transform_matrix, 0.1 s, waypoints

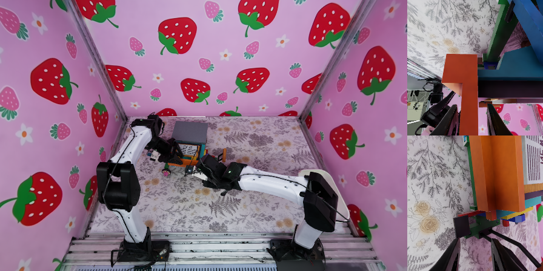R 282 45 139, 59 25 -77, 81 -24 53, 39. L 329 165 176, -8 -64 -77, 99 -14 2, 34. Camera -122 61 885, 64 0 -77, -1 -100 -1
right matrix: 0.054 0.809 0.585 0.282 0.937 -0.243 0.251 0.045 0.345 0.535 -0.771 0.139; gripper: 0.039
left matrix: 0.119 0.990 -0.078 0.329 0.756 -0.141 -0.639 0.165 -0.643 0.017 -0.766 0.176; gripper: 0.034

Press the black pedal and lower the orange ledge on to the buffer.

right matrix: 0.049 0.796 0.603 0.284 0.947 -0.228 0.225 0.047 0.317 0.560 -0.765 0.130
left matrix: 0.120 0.989 -0.083 0.329 0.758 -0.145 -0.636 0.165 -0.641 0.013 -0.767 0.175
